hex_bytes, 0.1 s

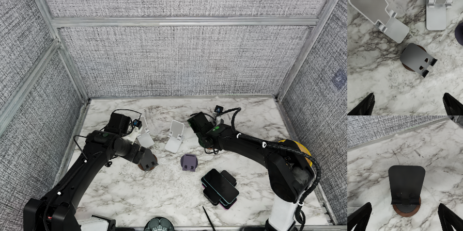R 172 747 553, 29 62 73, 92 4 -40, 92. L -171 727 427, 15 90 40, 90 4 -43, 91. Camera 896, 0 77 64, 100 1 0

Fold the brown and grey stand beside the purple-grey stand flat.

8057FD7FF8008008000057F77CE7E580E82C7BE000
